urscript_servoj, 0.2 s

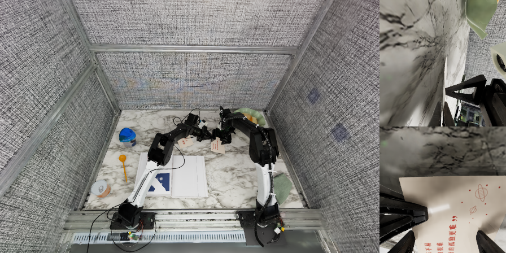R joints 14 129 103 -58 -16 21, 435 -148 30, 4 30 -95, -11 -95 -30, 72. L joints -28 158 128 -18 58 -47, 471 -119 28, -10 -92 -39, -4 -38 92, 2. Camera -141 52 868, 64 -2 -77, -2 -100 2
servoj([0.2475, 2.2579, 1.8049, -1.0061, -0.2853, 0.3642]) # right
rq_move(58) # right
servoj([-0.4934, 2.7589, 2.2371, -0.3081, 1.0203, -0.8289]) # left
rq_move(250) # left

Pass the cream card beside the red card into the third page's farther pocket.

servoj([0.2344, 2.2715, 1.7902, -1.0159, -0.3047, 0.3437]) # right
rq_move(59) # right
servoj([-0.4959, 2.7566, 2.2222, -0.2847, 1.0058, -0.8374]) # left
rq_move(255) # left
